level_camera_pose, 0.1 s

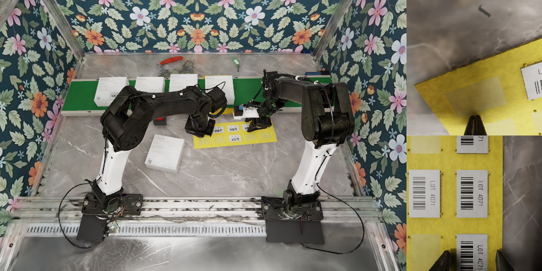R 179 818 499, -42 91 -4, -9 0 100, 41. L -17 823 456, 1 100 5, 96 1 -28, 0. Camera 838, -1 88 48, 100 1 0
R545705375458591496491500600041 L496706364501600505596501472000

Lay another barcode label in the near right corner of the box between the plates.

R545706375458591495491501600041 L495707364500600505596502472000
